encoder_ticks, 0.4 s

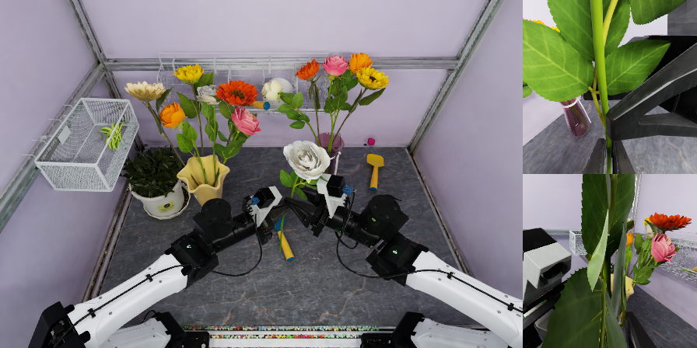R joints 45 62 46 21 -17 -1, 240 -4 363, 48 87 10, 87 -48 4, 37. L joints -43 61 43 15 16 11, 242 8 316, 51 -86 -5, -86 -49 -16, 4. Camera -139 64 889, 64 0 -77, 0 -100 0
2555,2752,2573,2291,1852,2031,37,1554,2738,2535,2216,2225,2171,4

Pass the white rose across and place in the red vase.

2552,2755,2571,2294,1850,2031,0,1554,2738,2535,2216,2225,2170,0
